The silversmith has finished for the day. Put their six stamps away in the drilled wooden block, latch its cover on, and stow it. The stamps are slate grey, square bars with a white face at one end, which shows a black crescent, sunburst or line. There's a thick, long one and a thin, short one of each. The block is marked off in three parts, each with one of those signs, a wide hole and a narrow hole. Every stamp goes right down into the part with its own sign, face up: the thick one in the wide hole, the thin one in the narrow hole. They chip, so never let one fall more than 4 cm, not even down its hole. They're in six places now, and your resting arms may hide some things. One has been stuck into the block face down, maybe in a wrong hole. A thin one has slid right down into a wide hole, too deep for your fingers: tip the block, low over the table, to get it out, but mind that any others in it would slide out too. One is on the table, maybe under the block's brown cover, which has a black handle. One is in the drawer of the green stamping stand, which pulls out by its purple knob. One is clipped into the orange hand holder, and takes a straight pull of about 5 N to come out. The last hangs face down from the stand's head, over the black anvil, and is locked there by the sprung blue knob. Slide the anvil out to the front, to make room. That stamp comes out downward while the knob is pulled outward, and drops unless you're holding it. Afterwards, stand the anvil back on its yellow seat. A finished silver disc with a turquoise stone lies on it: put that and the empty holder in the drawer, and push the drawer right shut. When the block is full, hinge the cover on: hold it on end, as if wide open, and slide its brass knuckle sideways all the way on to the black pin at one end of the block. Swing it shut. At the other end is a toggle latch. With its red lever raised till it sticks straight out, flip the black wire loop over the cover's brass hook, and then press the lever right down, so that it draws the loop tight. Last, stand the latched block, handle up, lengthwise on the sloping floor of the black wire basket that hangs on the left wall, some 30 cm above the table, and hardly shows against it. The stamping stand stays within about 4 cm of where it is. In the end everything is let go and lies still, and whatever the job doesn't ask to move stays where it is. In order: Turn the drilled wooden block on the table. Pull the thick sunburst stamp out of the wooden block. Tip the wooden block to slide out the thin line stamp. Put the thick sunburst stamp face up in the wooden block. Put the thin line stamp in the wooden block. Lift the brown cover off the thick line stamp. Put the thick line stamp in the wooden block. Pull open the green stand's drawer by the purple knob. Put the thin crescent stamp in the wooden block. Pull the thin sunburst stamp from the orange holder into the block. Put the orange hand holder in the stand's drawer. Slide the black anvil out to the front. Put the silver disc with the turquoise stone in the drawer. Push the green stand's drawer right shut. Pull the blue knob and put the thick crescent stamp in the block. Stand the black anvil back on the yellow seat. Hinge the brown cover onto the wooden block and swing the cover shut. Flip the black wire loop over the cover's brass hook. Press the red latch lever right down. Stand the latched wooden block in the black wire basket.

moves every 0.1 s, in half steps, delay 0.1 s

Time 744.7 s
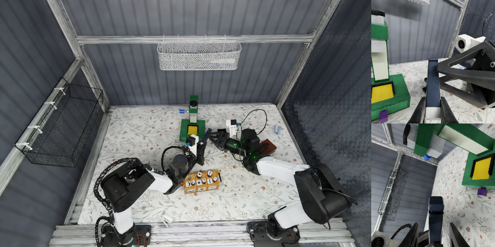C550 R528670374420518557535591520039 L521677368558499581580481442017

R534526508511510474500 L484502462474490495490
R525544509515516465508 L476498459462484492490
R526554509517522460508 L476496459453478493490
R530560511519526456508 L473512471446474494490
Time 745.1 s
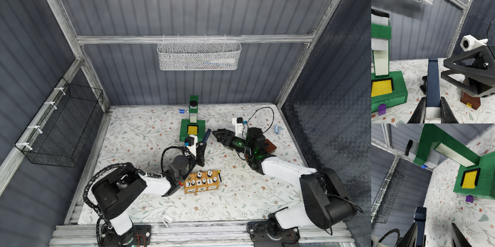C550 R533670375423520561543587525042 L521674365557502582580475445017

R532560512519526456500 L473530477440472498490
R537556516522528455506 L472536479439472500490
R538554519524530456505 L471538477439472500490
R537552520525530457506 L468538473441472501490
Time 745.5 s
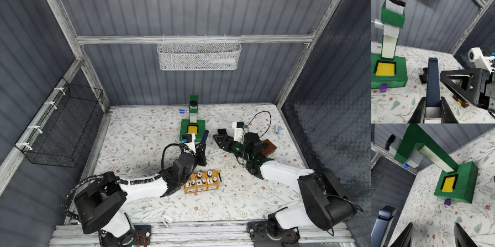C550 R537679376437528572564572528053 L519671361548520585582456464017

R536554522525530457500 L466536468441472501490
R538554523526530455506 L465534465441472501490
R540550524528530455505 L463532464441472501490
R540546524528530455507 L459534465442470499490
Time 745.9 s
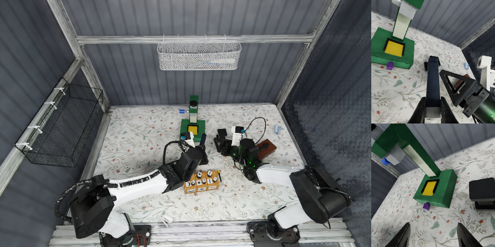C550 R540687378452531582580554527061 L518672359541540582583445486017

R541542522529532458500 L455536463441470501490
R541538520529532458506 L456540461441470501490
R541534520531532459500 L459542458441472501490
R542530518531532459506 L460544457440474502490
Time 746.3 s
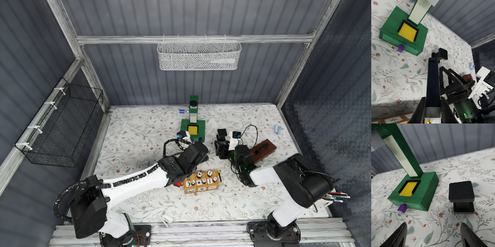C550 R545696381469529590592532522068 L516672356534557575579439510017

R542528518531530459500 L459546454439474504490
R541524535529530463505 L456540455437474503490
R540522554528528466500 L456534455438474502490
R529506548522522479500 L457532453438476502490
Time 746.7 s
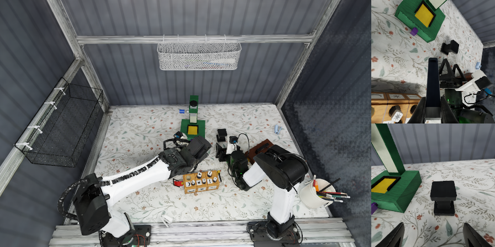C550 R549704384485523596599509514075 L514673352530572562573441534017

R517490531517514490500 L457534449437476503490
R516484513512510497500 L458532447437476503490
R512494507505506498500 L458530445437476503490
R510504507503506499500 L459528443437476503490
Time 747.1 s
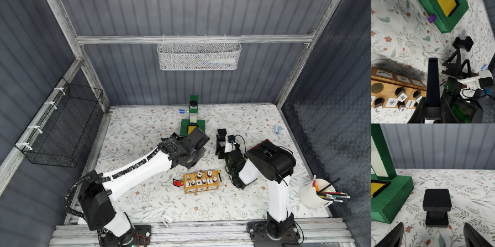C550 R550703388490516598600502510076 L512673350529583548566447553017

R510508507 L460526441436476503490
R508510506 L459524439436478503490
R506506502 L459522439436478503490
R502504501 L460518437436478503490
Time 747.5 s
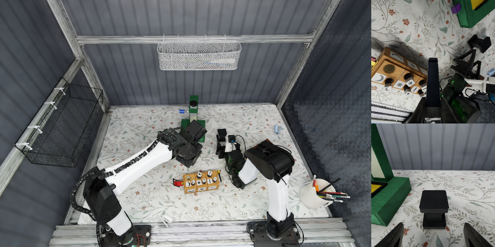C550 R552703389492514599600501507076 L510674346530592527555461574017

L462516436434478502490
L463516434434478502490
L464514432434478502490
L468522438446484505490
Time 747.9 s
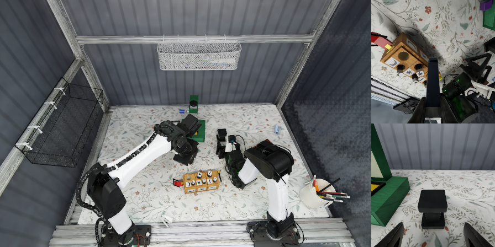C550 R552704389493514599600501507076 L508674344533594508545477586017

L474528445458490506490
L478532451468494508490
L476536455474496510490
L475538461476496509490
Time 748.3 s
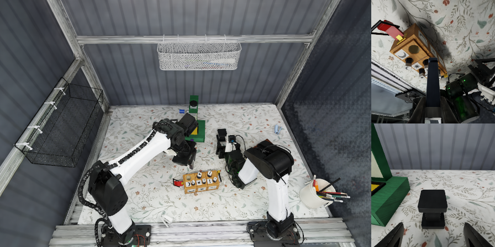C550 R552704389493514599600501507076 L507676341535594497540488591017

L476536465478496510490
L477534468481496509490
L477528468483496510490
L477524468483498510490
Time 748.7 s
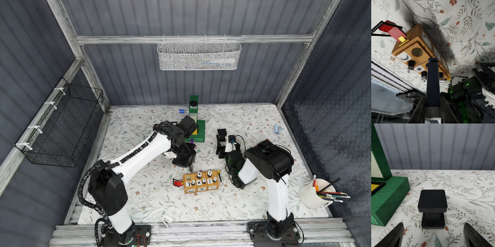C550 R552704389493514599600501507076 L507680340536593495539490591017

L477518468483498510490
L477516468483498510490
L475516467484498511490
L475516467484498513490
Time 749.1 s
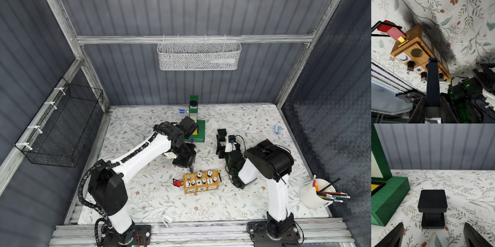C550 R552704389493514599600501507076 L507680340536593494539490592017

L476514470484498511490
L480506476488500508490
L486504481491500507490
L490502487494500504490
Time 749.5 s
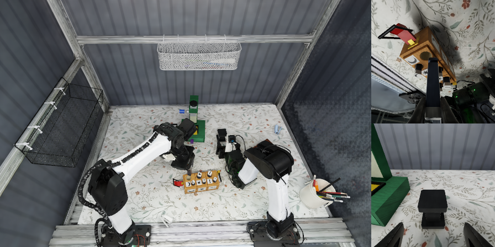C550 R552704389493514599600501507076 L505682337533594490539497592017

L496500494
hold
hold
hold
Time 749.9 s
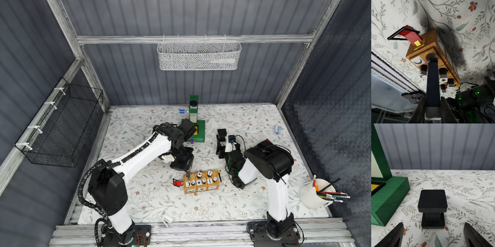C550 R552704389493514599600501507076 L504682336531594487538500592017

hold
L506508496499502502490
L508516492497504503490
L511520490496504505490
L507516494
L504510495499502502490
L503504497
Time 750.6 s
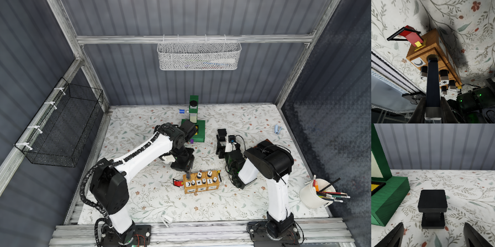C550 R552704389493514599600501507076 L504684335530594486539501592017

L503502497
L503502497
L503502497
L503502497
L505500498
L506502501
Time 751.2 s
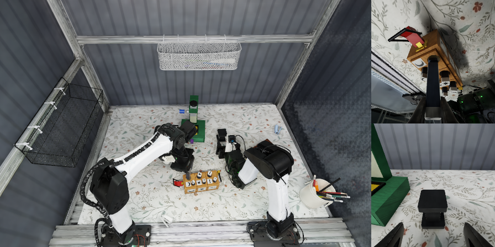C550 R552704389493514599600501507076 L504684335530594485539502592017

L507506503500502500490
L507510505499502502490
L506516507
L504516506497502503490
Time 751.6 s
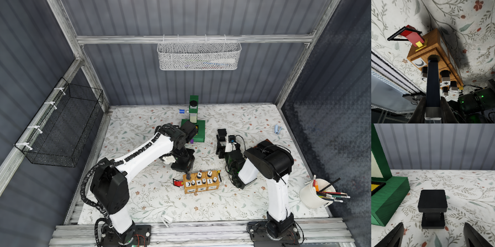C550 R552704389493514599600501507076 L504684335530594485539502592017

L503514503
L503508503
L502506501
L502506501
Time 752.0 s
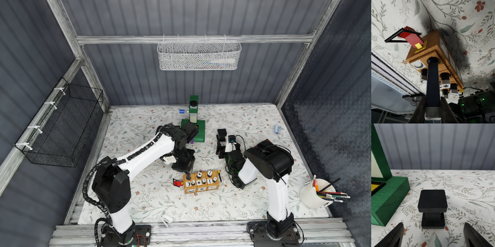C550 R552704389493514599600501507076 L504686335529594484539503592017

L502506501
L502506501
L502506501
L502504501
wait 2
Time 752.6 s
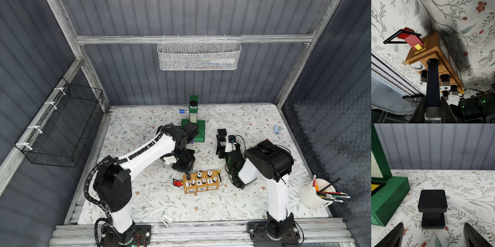C550 R552704389493514599600501507076 L505687335528595484539504592017

hold
R498504530 L497516501503498499490
R494508559499500497500 L495534502503496497490
R493510560 L494536504504496495490
R498516554496500494500 L494540504505496493490
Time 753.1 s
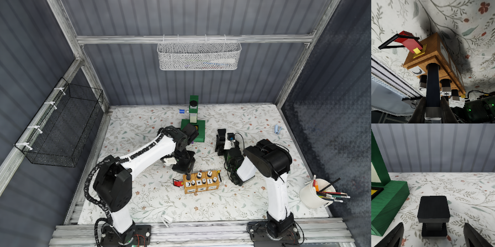C550 R551703395494512599600503506076 L504691335528594483540504592017

R498524545494498493500 L494544504508496491490
R499522532492498492500 L496542500508496492490
R501518518493498495500 L497536503505496493490
R501512503493498495500 L498514506504496495490
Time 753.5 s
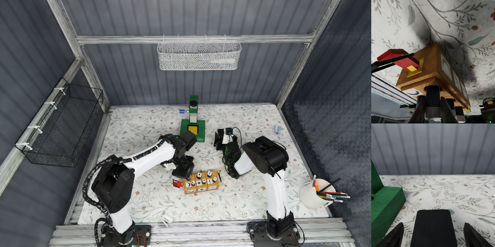C550 R551704402494512599600502506076 L504700334530594485540502592017

R502510501495498496500 L498502506504498495490
R502508501495498496500 L498500506503498497516
R504506502 L498500506503498497516
R504504502 L498500506503496497513
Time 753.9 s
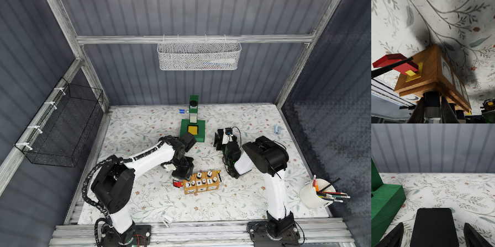C550 R550706402493514599600502507076 L504701334531594485540501592025

L496498505
L496496505
R500496500 L496494505
R500494500 L497494503
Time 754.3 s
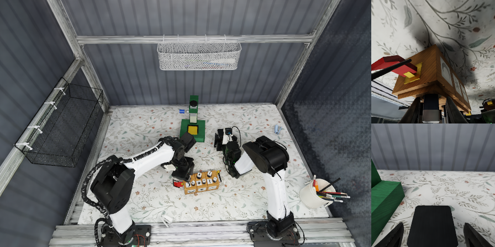C550 R551707402493516598600500507076 L504701335532594486539500592031

R500494500 L497496503
R500494500 L497482501
R500494500 L497474501
R500494500 L497466501
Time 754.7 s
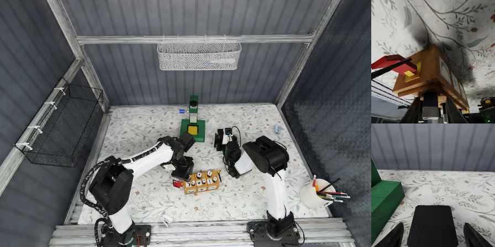C550 R551707402493516598600500507076 L504701335533594487539499592031

R500494500 L501462503
R500494500 L499470502
R500494500 L498476499
R500494500 L496478498
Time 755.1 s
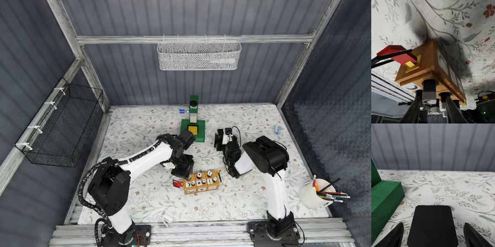C550 R551707402493516598600500507076 L504696335533593487538499592031

R500494500 L498474499
R499494502 L499470502
R500496500 L499472502
R500498500502500501492 L500478500
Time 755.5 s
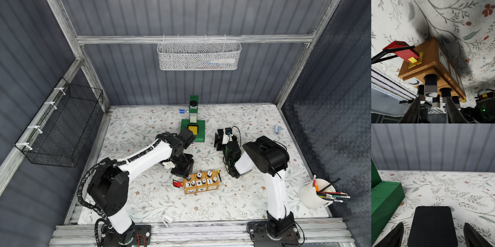C550 R551706402493516598600500507076 L504694335533593487538499592031

R500500500502500501492 L498486499
R500500500502500501484 L498490499
R500500500502500501484 L499490502
R500500500502500501484 L499490502
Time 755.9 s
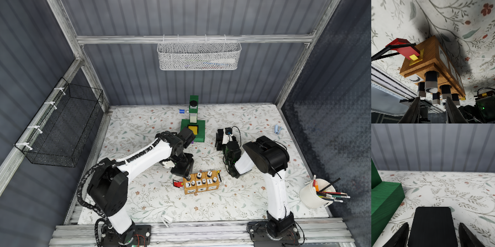C550 R551706402493516599600500507063 L504693335533594487538499592031

R500500500500500500484 L501490503
R500502500500500500484 L501492503
R500504500500502500484 L499496502
R500502500500502500492
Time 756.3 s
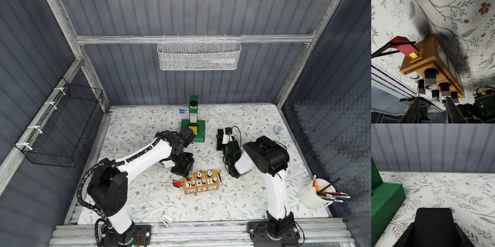C550 R550706402492515599600501508048 L504692335533594487538499592031

R500502500500502500492
R500502500500502500492
hold
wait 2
R504502502
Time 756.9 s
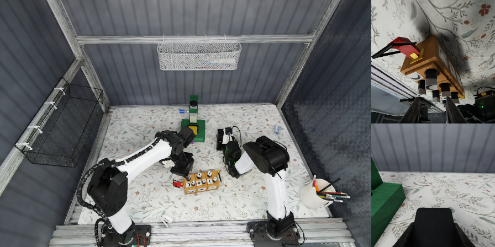C550 R550706402493515599600501507048 L503692335532594487538500592031

hold
hold
hold
R492472499 L489492504507510503500
R486444496 L478484510515518506500
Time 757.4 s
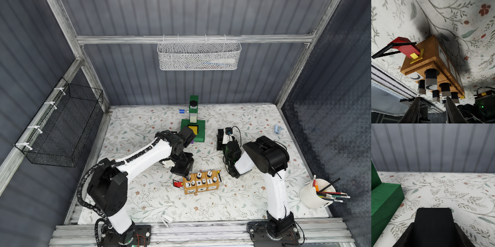C550 R551706402494515599600501506048 L503692335532594487538499592031

R485426495 L470480513518524508500
R462410492 L464478513522526510500
R443404491506502502490 L460480511522528510500
R426408490505504504490 L460482511523530512500
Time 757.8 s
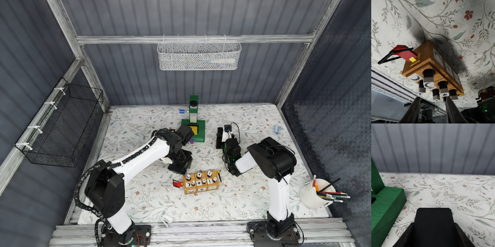C550 R550701402495518598600499505048 L501689337530595491545494589031

R442426492505504504490 L468486508518524510500
R447432492505508504490 L469486511518524510500
R448434490504512506490 L467486512519526511500
R437426490506514507490 L463482515521528511500
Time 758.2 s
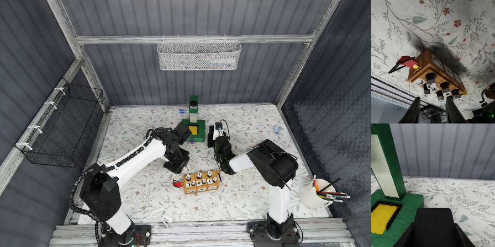C550 R537694400496518598600497505048 L496686338525597498556487582031

R448428490508510508490 L471484511518522510500
R444442489508510508490 L470484513518522510500
R444460489506514507490 L470484513519524511500
R429468489505516509490 L465482515522528510500
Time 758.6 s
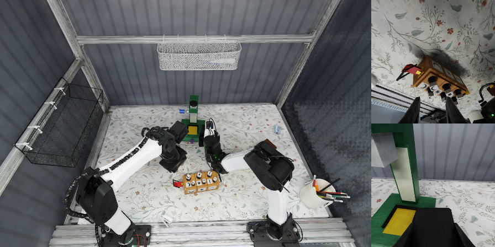C550 R526689398499518598600497501048 L492683340521598504565483574031

R439478491505512509490 L470486513518524508500
R438498486500510504490 L468486512519524511500
R442508488499514502490 L466490514520526513500
R434506491501514503490 L463488515522528514500
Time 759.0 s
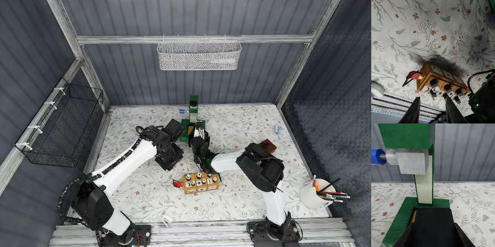C550 R515687396503516599600498497048 L488679342520597511573478565031

R458516497503512503490 L455484518526534516500
R485528500503508503490 L448482519529538519500
R507530505501508503490 L447484521531540520500
R511520509504508506490 L452486521529538519500
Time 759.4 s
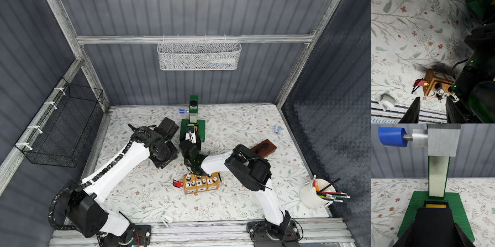C550 R507693395507516598600497494048 L482675344518596521582474551031

R508516508502504505490 L460490517525534517500
R508516508 L477498518519526512500
R506514507 L483500519517522512500
R507514505 L486502518515520511500
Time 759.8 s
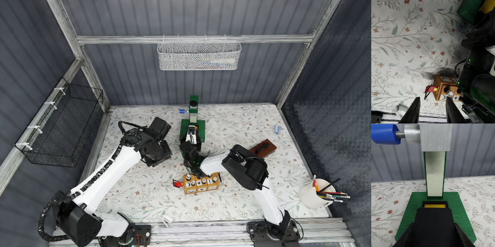C550 R507694395509514599600501491048 L477671345516595529589474538031

R505514504 L484500517516518509500
R505514504 L484498517516518509500
R505514504 L483496519515516506500
R505514504 L485496520515516506500
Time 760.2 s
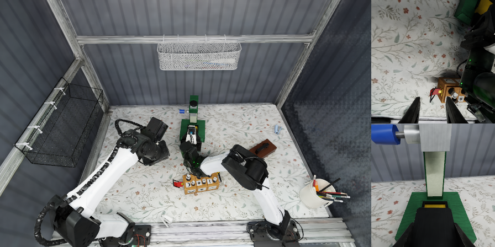C550 R507694395509513599600501491048 L474670345515593532592475529031

R505514504 L488500517513514506500
R505514504 L496504514509510504500
R503514503 L499506513507508503500
R502514501 L501508513506504502500
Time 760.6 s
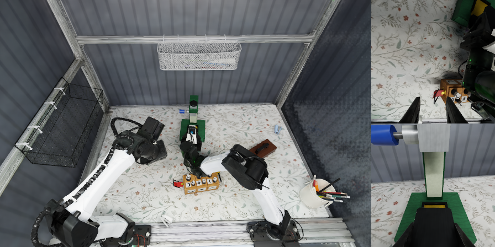C550 R508694396509513599600502491048 L472669346515592535594476523031

R502512501 L501508513506504502500
R501512498 L502508512506502502500
R503512499 L500506511
R503512499 L500502509
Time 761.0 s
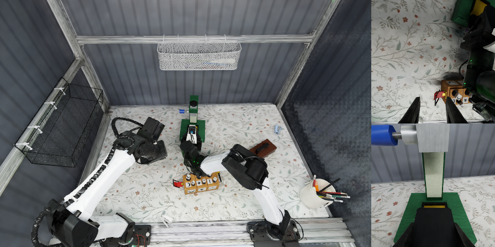C550 R508694396509513599600502491048 L472670347515592536595476521031

R503512499 L502500505
R503512499
R503512499
R503512499
